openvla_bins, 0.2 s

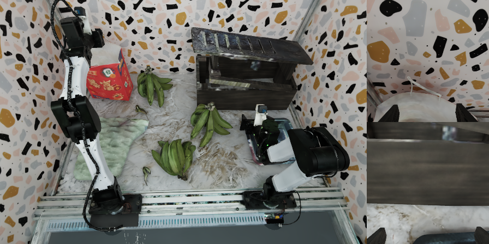R 326 -27 927, 1 -65 76, 100 -2 -4, 93. L -384 -384 854, -4 -67 74, 100 -4 2, 58. Camera 851, 0 -56 -83

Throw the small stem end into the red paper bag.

128 128 128 128 128 128 255 128 128 128 128 128 128 158
